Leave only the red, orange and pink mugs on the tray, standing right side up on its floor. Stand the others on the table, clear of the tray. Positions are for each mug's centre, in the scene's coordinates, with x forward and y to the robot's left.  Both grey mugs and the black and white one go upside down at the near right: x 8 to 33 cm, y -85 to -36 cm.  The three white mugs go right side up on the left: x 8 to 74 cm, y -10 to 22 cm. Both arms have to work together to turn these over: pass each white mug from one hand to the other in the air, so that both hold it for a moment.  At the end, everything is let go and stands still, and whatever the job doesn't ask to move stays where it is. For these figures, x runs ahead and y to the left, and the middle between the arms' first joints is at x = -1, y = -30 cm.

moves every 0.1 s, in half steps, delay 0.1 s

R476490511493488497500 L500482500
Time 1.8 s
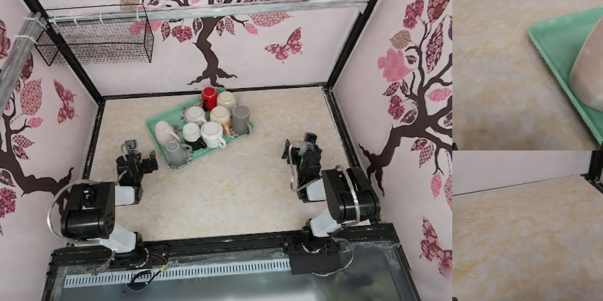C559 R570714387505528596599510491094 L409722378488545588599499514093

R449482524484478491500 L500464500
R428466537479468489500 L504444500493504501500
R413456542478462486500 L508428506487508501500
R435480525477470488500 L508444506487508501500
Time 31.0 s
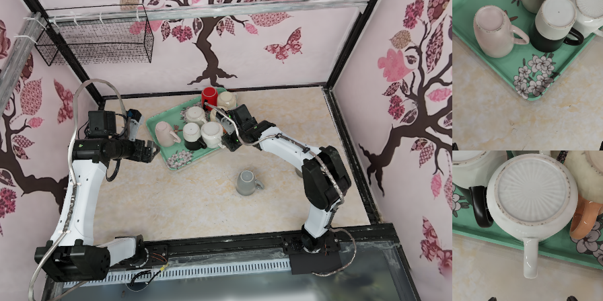C559 R497707386458581542572501569044 L430676360525581553595489472092

R500496506
R498494506
R497496503
R497496503
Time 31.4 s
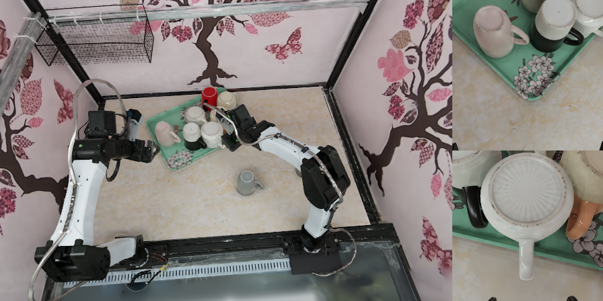C559 R497706387459580543573500569044 L430676360525581553595489472092

hold
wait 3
R494514504
R487526510500504500500
R480544516
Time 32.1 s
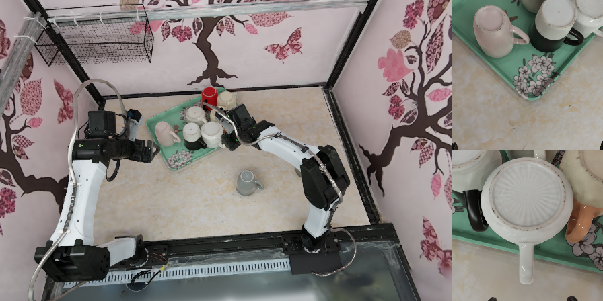C559 R496708388459580543573500569044 L430676360525581553595489472092

R480556517
R483558521
R484558522
R489550517
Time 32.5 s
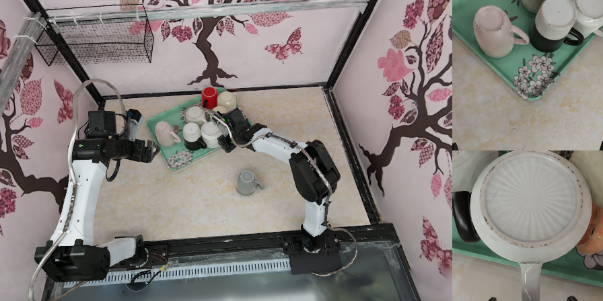C559 R492717391459580544573500568044 L430676360525581553595489472092

R492544510
R496532505
R500524500
R504520495
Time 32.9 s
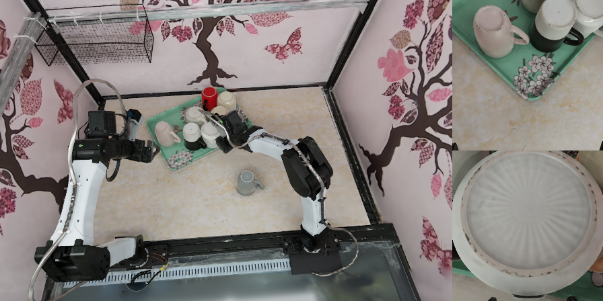C559 R491720393458579545573500568044 L430676360525581553595489472092

R505518493
R508520490
R508520490
R509520489495500496500
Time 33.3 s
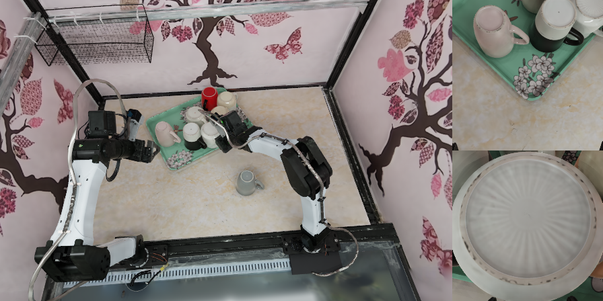C559 R491721393458579545573500568044 L430676360525581553595489472092

R506514492
R504508495496500498460
R503506497498500499460
R503504497498500499477
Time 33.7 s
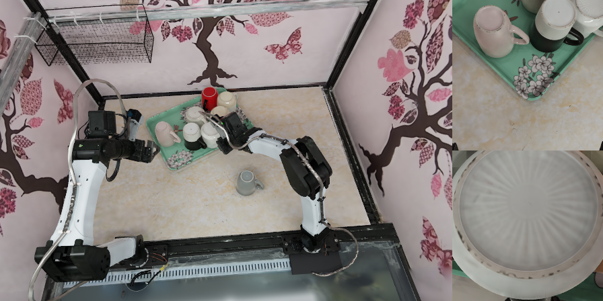C559 R491722392458579544573500568013 L430676360525581553595489472092

R503504497498500499488
R503504497498500499488
R503504497498500499488
R503504497 L509496499499498487500
R505504498 L516492498498496473500
R509484493 L522486499498494462500
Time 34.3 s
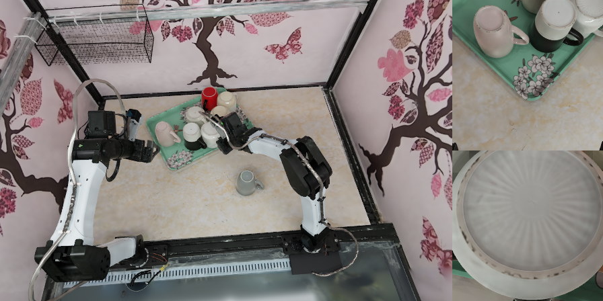C559 R491722393458579544573500568013 L430676360527581553595486473092

R513462486 L529484497498494454500
R518434477494500504490 L536484498499494452500
R523406471490500509490 L538486497498494449500
R519412469490500509490 L534494497497498460500
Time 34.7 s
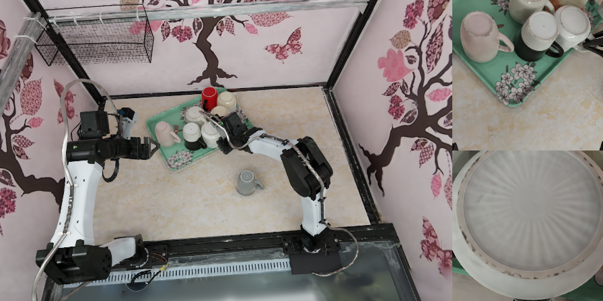C559 R493719390459581543574502567013 L433673360541573555591466478092

R512410470483500521490 L532496496496498459500
R500404478479500535490 L531494498496498457500
R488388486478502547490 L534492497496496453500
R482376486477502555490 L536490496496496448500
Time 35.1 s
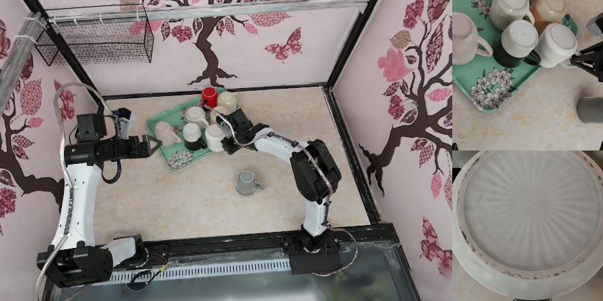C559 R497716386456584532576515564013 L435672360550567556586452481092

R472366484480502559490 L536488496496496446500
R463356485482500564490 L536486498496496446500
R456348486485500565490 L535482499496496446491
R456358497496498557490 L528486501497498460491
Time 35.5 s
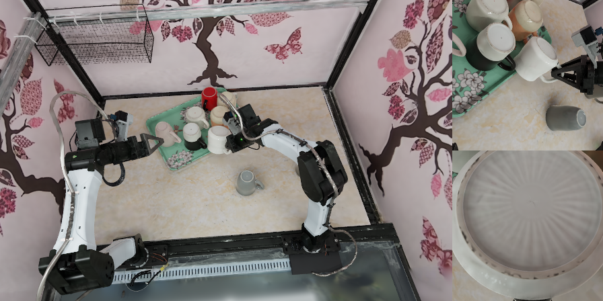C559 R498712381444581520575540553013 L439670359561555558574434485089

R454354496498496558490 L528484501499498461495
R454350491496496561490 L529486499499498456493
R460360498504496554490 L523492497498500464493
R460354496502496557490 L524488499498500462500
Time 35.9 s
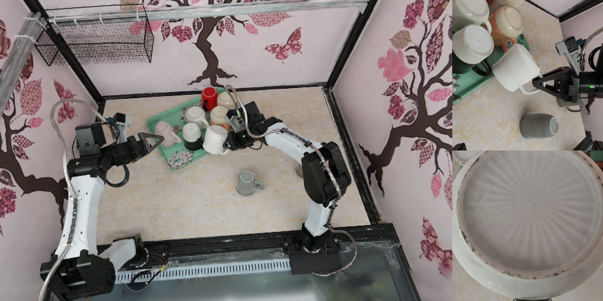C559 R495705378432572512570558542013 L442668359568543560560421488078

R458354491500496561490 L525482502500498459492
R457352484496498566490 L527484498498498454492
R457350480493498569490 L529480497499498452489
R455346477493498569490 L530474500499498450493
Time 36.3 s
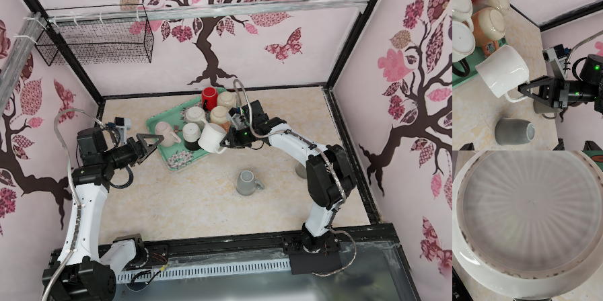C559 R492699375422563508562573530013 L444667359571532563547412492067

R462356488504494558490 L525480502501500461490
R462354486505494561490 L528476501503502462493
R461352484504494562490 L528474501504500460500
R461348475500496567490 L529478497502500455492
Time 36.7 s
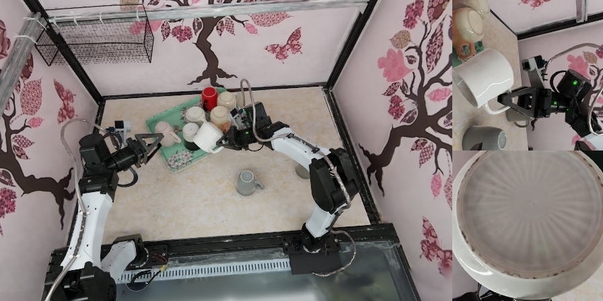C559 R489694372412548506548587513013 L447665359574516565527404493056

R465354481510492558490 L523480497501500466493
R465346479511492561490 L519474501503498467500
R468354482520490552490 L514476502504498476495
R469352476519490553490 L515484500503498473495
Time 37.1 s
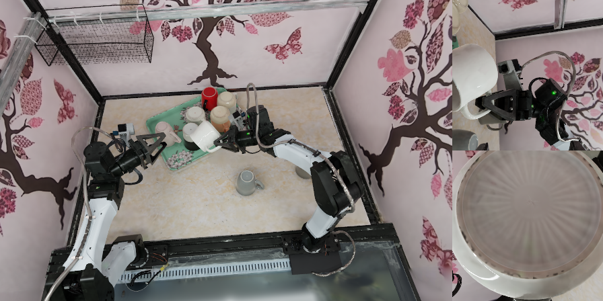C559 R486689371407535506535594500013 L450662358576505565512401494047

R471352475519490553490 L515486500503496473500
R474352474519492553490 L515488500501496472500
R479360478524490545490 L511490500502496479500
R483360480527490544490 L506488500503496482500
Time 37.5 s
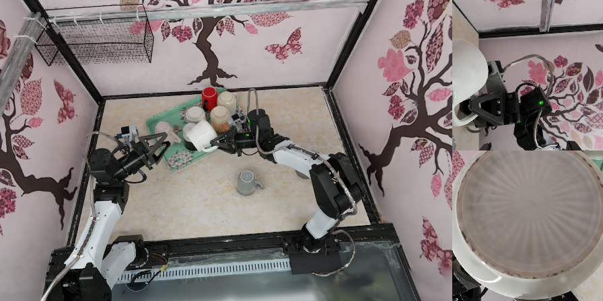C559 R484686369403525506525596490013 L452661358575497566500400494046

R484360480530490543490 L506492500503496482500
R486366477530492543490 L509496499501496483500
R487368475529492540490 L509498499501496483500
R487366473530492541490 L509496499501496483500
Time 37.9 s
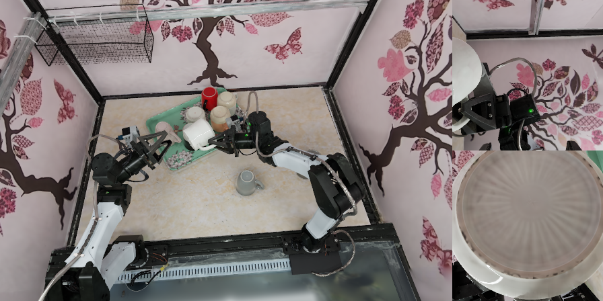C559 R482683368402518506517597484013 L453659358573491568493400494046

R490364476531494539490 L506498500501496483500
R493370480535494536490 L506500500501496487500
R498376484538494533490 L504502502501498492500
R499380487540496530490 L502506501
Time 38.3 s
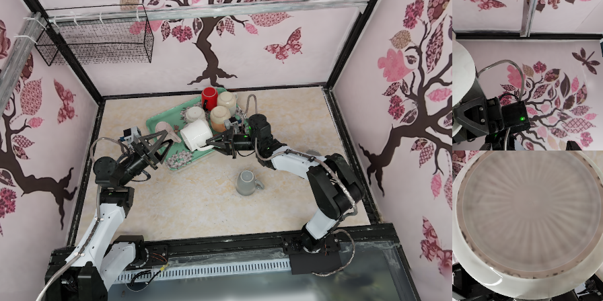C559 R481681367401513506512597481013 L454658358572487568488401494046

R501386487541496526490 L502510501
R501388487541496526490 L501512503
R501390487542496524490 L501512503
R500398489540496523490 L502506501
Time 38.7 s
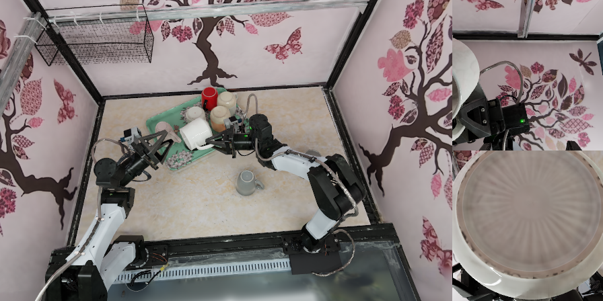C559 R481677366401510507509598484013 L454659358572486569487401494046

R499418493533496520490
R496444498526496515490
R495464502518498510490
R496478505511500505490
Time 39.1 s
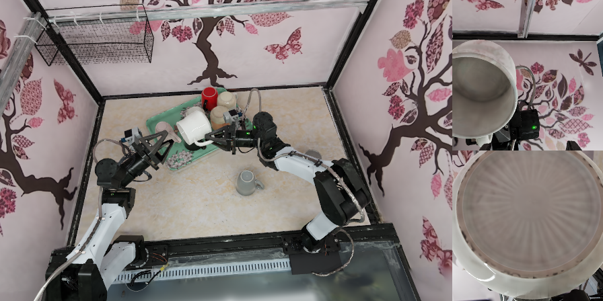C559 R481668365400502505502600496013 L454659358572486568487401493046

R498490506
R498500504
R500506504
R500508504
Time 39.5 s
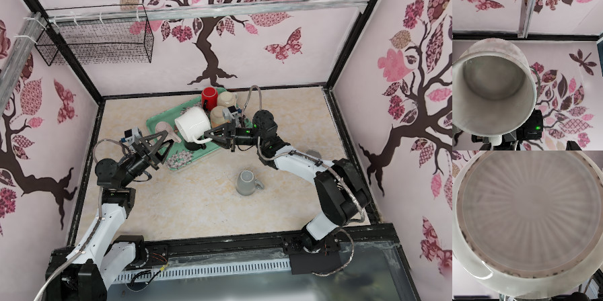C559 R481666365400500505500600500013 L454659358572486568487401493046

R500508504
R498508504
R498506504
R500506504
R498506504
R499506502
R499506502
R499506502 L506494516500494500500
R499506502 L511488531500488500500
R499504502 L526484548500488500500
R499504502 L530480558501488503500
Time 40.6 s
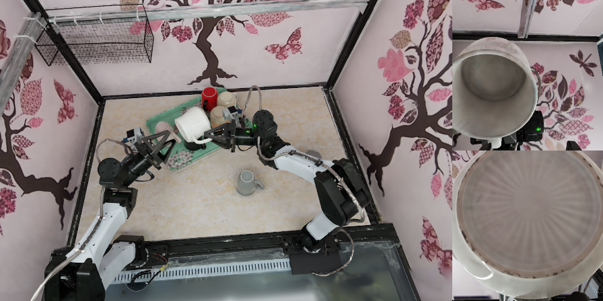C559 R481666365400501505501600499013 L457660360571487570486401495046

L523476549504490502500
L517476542506490502500
L515476537506492502500
L518474536506494502500
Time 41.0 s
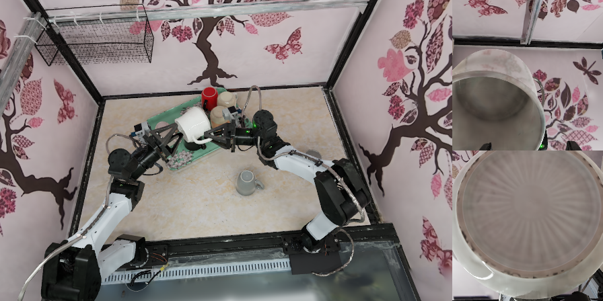C559 R481666365400501505501600499013 L462659367569488572487401496046

L515474530506496500500
L513476527506496500500
L511478524506496500500
L512474522508498501500
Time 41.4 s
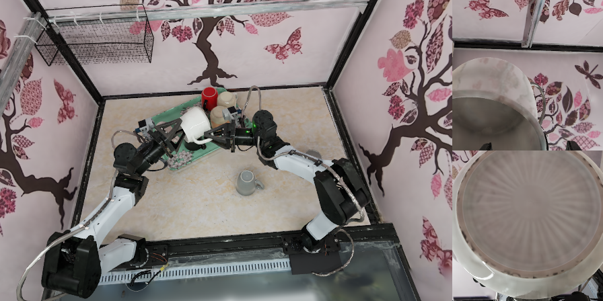C559 R481666365400501505501600499013 L464659370568489572487401497046

L511470520510498502500
L510470517510498502500
L509472515510498502500
L505474513508498501500
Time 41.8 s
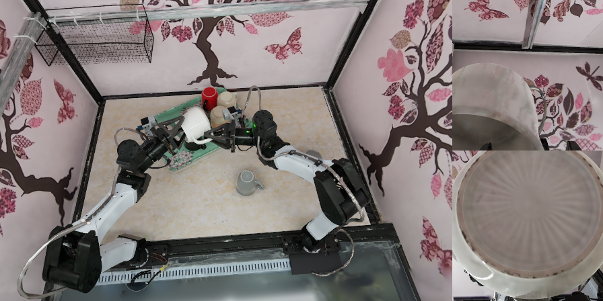C559 R481666365400501505501600499013 L466658372568489573488401496046

L504476512508498501500
L502476510508500501500
L503478508508500501500
L503478508508500501460
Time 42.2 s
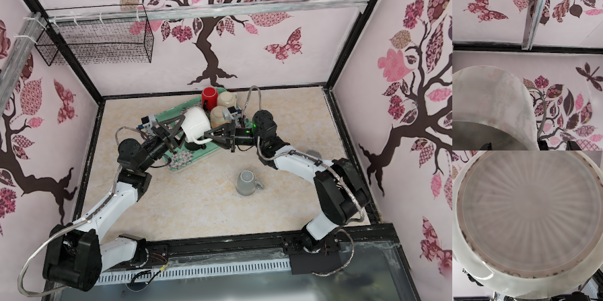C559 R481666365400501505501600499013 L466658372568489573488401496036

L502476505508500501460
L502480505506500500475
L502480501503502497489
R501504498 L502484501502502494490
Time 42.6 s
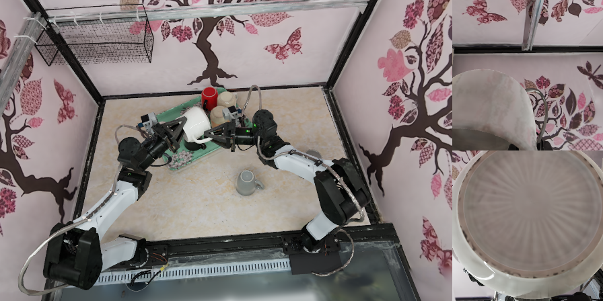C559 R481666365400500505500600498013 L466657373568488573490401493011

R499506497 L501486498502502494490
R500506496 L501488498
R500506496 L501488498
R500506496 L501488498
R500506496 L501488498
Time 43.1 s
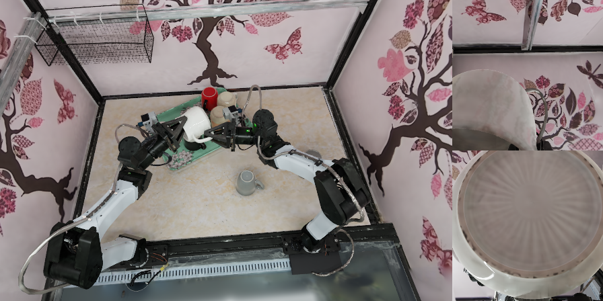C559 R481665366400500506500600498013 L466657373568488573490401493011

R500506496 L501488498
R500506496 L499488497
R500506496 L499488497
R500506496 L499488497
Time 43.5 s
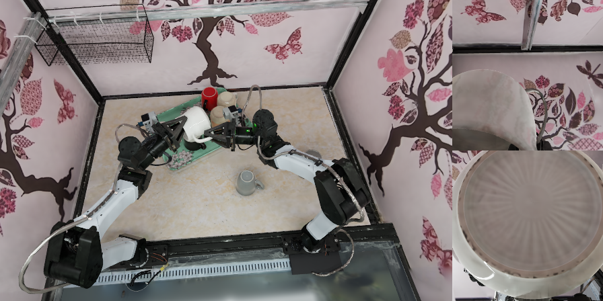C559 R481665366400500506500600498013 L466657374568488572490401493011

R500506496 L499488497
R500506496 L499488497
R500506496 L499488497
R500506496 L499490497
R499506497 L499490497
R499508497 L501490498
R499508497 L501492498
R499508497 L501492498
R499508497 L501492498
R499510497 L501494498
R500510500 L501494498
R498510499 L501494498
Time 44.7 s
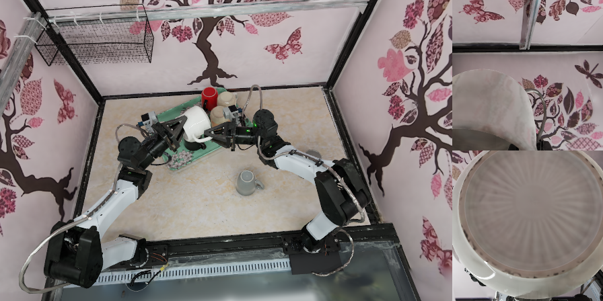C559 R481665366400500506500600499013 L466656373568487572489401493011

R498510499 L501494498
R498510499 L498494499
R498510499 L498494499
R498510499 L500494500
R498510499 L500496500
R500510500 L500496500
R498510499 L500496500
R498510499 L500496500
R498510499498498499532 L500496500
R500510500498498499532 L500496500
R500514500493498497524
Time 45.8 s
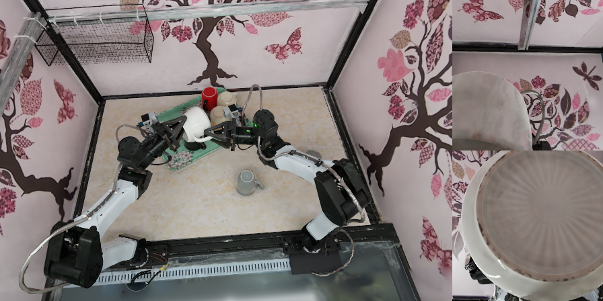C559 R480664364400498505499600508043 L466655373568486572482402499009

R504510510482502497500 L498504499512496514492
R504514510478502495500 L497504501513494516492
R504514510478502495500 L497504501513494516492
R503512508480500496500 L497504501513494516492
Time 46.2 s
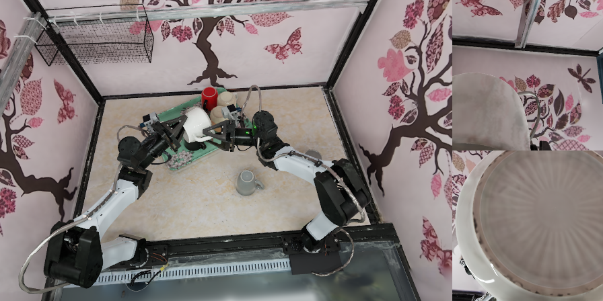C559 R480665364400499504499600506044 L466655373568486572482402498009

R526512506488500493500 L476506485511496515492
R547512507495502491500 L453510472508496512492
R549520516511504483500 L433524463498498521492
R546528526523506475500 L416538463488498530491
